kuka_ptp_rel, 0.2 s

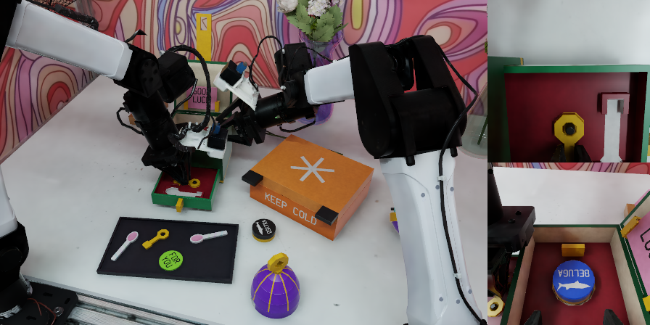R joints 31 130 96 -15 -56 -44, 391 88 103, -9 90 -43, 99 11 1, 44. L joints -24 101 64 -44 15 61, 296 133 43, 4 -30 -95, -99 -12 -1, 6. Camera -243 -130 566, 74 20 -64, 26 -97 0

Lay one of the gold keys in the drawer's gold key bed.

R: GRIP(44.5)
L: PTP_REL {A1 -0.04, A2 -0.04, A3 -0.11, A4 0.43, A5 -0.22, A6 -0.06}
L: GRIP(21.0)
